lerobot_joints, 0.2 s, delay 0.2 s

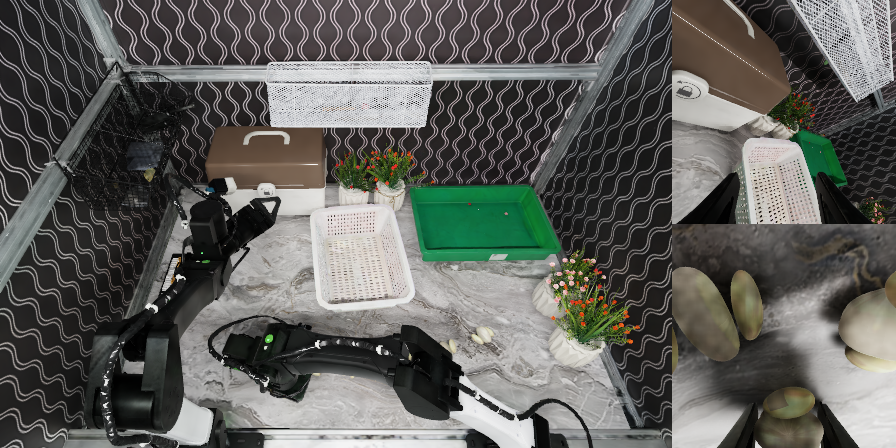R joints 76 142 123 -69 3 95, 126 165 17, 6 2 -100, -33 -94 -4, 44. L joints -2 86 51 22 27 -44, 451 212 239, 85 -49 -21, -18 -64 75, 58. Camera -124 56 884, 63 0 -78, 0 -100 0
{"right_j1.pos": 76.1, "right_j2.pos": 142.4, "right_j3.pos": 122.9, "right_j4.pos": -69.0, "right_j5.pos": 3.2, "right_j6.pos": 95.3, "right_grip.pos": 44, "left_j1.pos": -2.2, "left_j2.pos": 86.0, "left_j3.pos": 50.6, "left_j4.pos": 22.3, "left_j5.pos": 27.5, "left_j6.pos": -44.1, "left_grip.pos": 58}

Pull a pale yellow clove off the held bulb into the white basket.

{"right_j1.pos": 72.3, "right_j2.pos": 133.2, "right_j3.pos": 122.0, "right_j4.pos": -73.9, "right_j5.pos": 1.7, "right_j6.pos": 92.0, "right_grip.pos": 35, "left_j1.pos": -2.2, "left_j2.pos": 86.0, "left_j3.pos": 50.6, "left_j4.pos": 22.3, "left_j5.pos": 27.5, "left_j6.pos": -44.1, "left_grip.pos": 58}
